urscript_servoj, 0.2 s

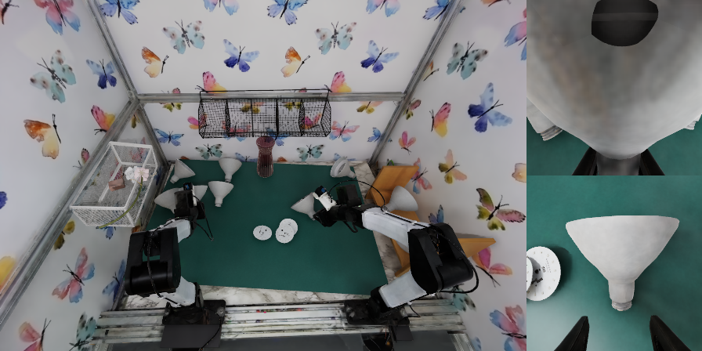R joints 16 89 47 -13 -13 -19, 351 -163 86, 48 39 -78, 63 -78 0, 55. L joints 9 86 36 9 -1 0, 381 370 86, 75 13 -65, 15 -99 -2, 33. Camera -149 81 885, 66 0 -75, 0 -100 1
servoj([0.2867, 1.5556, 0.8234, -0.2205, -0.2322, -0.3325]) # right
rq_move(103) # right
servoj([0.1554, 1.5049, 0.6207, 0.1630, -0.0127, 0.0001]) # left
rq_move(163) # left

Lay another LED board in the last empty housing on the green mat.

servoj([0.2771, 1.5949, 0.8222, -0.1660, -0.2516, -0.3528]) # right
rq_move(101) # right
servoj([0.1648, 1.5754, 0.6082, 0.1286, -0.0069, 0.0077]) # left
rq_move(255) # left
